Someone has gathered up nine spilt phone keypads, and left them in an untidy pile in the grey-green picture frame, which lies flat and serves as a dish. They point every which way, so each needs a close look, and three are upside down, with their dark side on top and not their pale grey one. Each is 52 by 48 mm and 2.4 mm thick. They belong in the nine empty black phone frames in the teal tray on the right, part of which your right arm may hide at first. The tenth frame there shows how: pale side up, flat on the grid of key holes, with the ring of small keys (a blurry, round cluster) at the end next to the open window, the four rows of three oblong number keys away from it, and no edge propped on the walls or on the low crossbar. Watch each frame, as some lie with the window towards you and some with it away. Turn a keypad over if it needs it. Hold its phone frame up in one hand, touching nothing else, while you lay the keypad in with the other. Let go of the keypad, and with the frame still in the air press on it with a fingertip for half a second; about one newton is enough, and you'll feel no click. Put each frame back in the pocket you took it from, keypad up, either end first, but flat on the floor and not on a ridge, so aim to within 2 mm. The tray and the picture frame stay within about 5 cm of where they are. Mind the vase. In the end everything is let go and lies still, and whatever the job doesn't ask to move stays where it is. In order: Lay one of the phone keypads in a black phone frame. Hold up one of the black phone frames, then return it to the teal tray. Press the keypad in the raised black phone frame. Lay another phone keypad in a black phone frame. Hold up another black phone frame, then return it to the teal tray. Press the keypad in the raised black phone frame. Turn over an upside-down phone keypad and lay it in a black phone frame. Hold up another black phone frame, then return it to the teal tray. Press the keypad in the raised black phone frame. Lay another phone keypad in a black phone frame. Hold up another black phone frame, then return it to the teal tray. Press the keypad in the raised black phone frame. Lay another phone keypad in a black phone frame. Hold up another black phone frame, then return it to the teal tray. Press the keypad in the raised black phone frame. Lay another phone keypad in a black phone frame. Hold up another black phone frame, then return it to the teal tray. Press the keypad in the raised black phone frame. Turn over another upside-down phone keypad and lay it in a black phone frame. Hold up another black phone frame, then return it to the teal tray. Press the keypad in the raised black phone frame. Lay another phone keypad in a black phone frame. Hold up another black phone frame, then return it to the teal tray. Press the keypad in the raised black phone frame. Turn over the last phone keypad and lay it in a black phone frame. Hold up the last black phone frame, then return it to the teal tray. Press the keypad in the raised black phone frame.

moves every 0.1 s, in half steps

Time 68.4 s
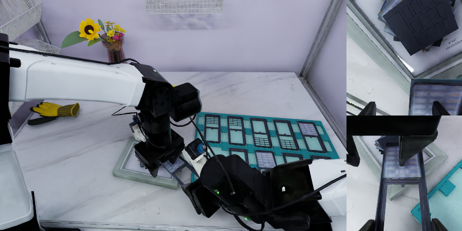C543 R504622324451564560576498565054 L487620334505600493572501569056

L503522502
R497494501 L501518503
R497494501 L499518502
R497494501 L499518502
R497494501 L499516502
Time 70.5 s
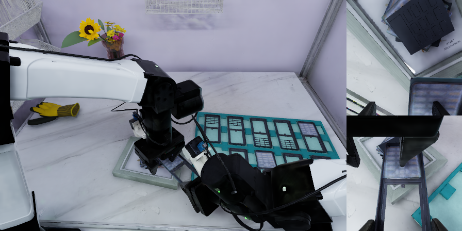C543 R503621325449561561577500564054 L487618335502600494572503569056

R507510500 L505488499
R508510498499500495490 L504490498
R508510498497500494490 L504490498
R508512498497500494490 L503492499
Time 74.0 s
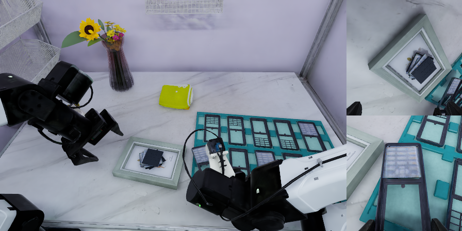C543 R519630333488564576598495520054 L450608343538589526566454559085

R503492527510530510490 L486504513516516479500
R500490521510528510490 L498500511515520481500
R498490520511528509490 L500502512515520481500
R499492518510528506490 L492504509515516481500
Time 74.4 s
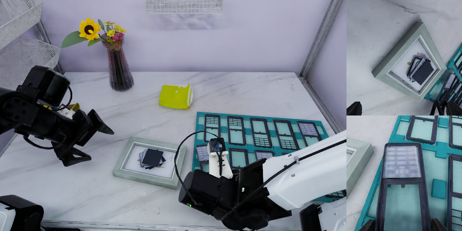C543 R519631335495563577600498508054 L445608344546584530564446554085

R503494515510526503490 L495502509517514482500
R506492513510522503490 L502500508516516484500
R507492511508522502490 L504500509516514484500
R507494511509524501490 L503500511517514482500
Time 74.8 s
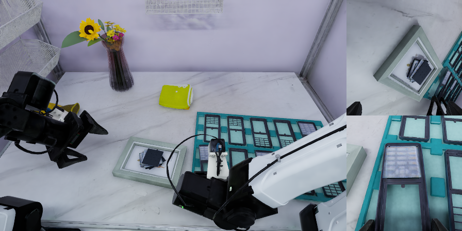C543 R520633336501563578600500499054 L442608344551579534562439550085

R507494511510524499490 L501500510517514482500
R508494509510522499490 L503498511517514482500
R509490508508516498490 L508496509512514486500
R508486507508512498490 L514498508510512490500
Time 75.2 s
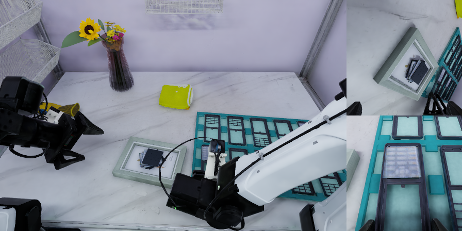C543 R520634337507563578600501490054 L440608344555575536560434546085

R508486507509508496490 L516498509509510492500
R505486507509506496490 L513500510507508492500
R505488507508504493490 L511502509507508492500
R503488506507502495490 L511502509506506494500
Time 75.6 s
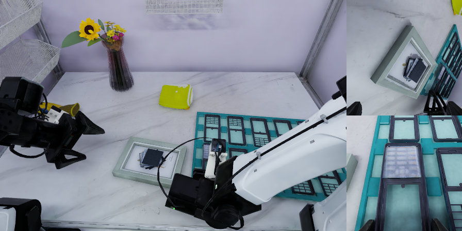C543 R520633338509561579599501488054 L441608344558573536559432543085

R502492504505502496490 L509502508505504496500
R502496501 L508500507
L504498505
hold
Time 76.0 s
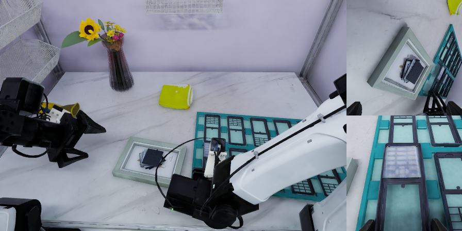C543 R521632338511559580599500487054 L442608345559572537559430541085

hold
hold
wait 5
R500510500
R500516500
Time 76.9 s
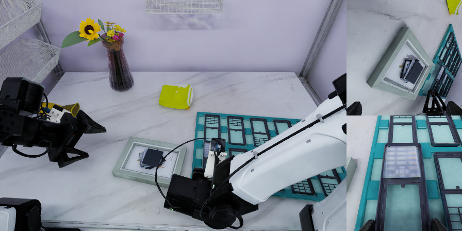C543 R521632338511559580599499487054 L442608345559572537559430541085

R500518500
R500518500
R503518499
R505518499
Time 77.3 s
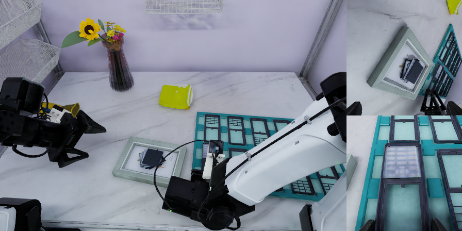C543 R520634338511559580599499487054 L442608345559572537559430541085

R508516498
R509512496
R509510496
R511510497
